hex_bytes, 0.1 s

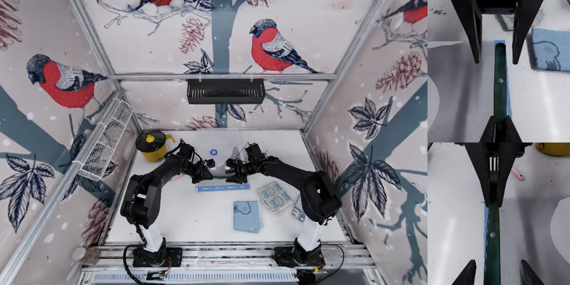R 71 786 430, -81 58 0, 0 1 100, 42. L -18 784 425, 78 63 0, 1 -2 -100, 12. Camera 897, 0 77 64, 100 0 0

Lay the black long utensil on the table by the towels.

7FF8057FE8008008008A28018088087F0811819FFF
